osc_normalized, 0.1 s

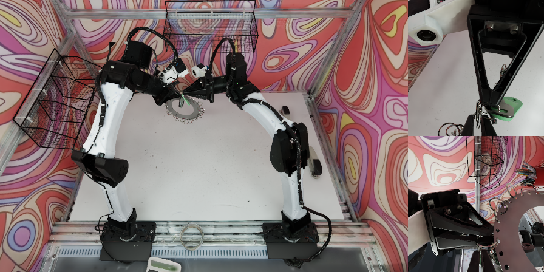R 385 73 373, -26 97 -2, 0 -2 -100, 2. L 379 110 368, 38 -58 -72, -88 -46 -9, 7. Camera -184 -1 937, 56 2 -83, 1 -100 -2

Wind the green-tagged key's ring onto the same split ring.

[0.001, 0.000, -0.012, -0.004, 0.009, -0.008, 1.00, 0.003, -0.006, -0.010, -0.004, 0.013, -0.009, 0.82]
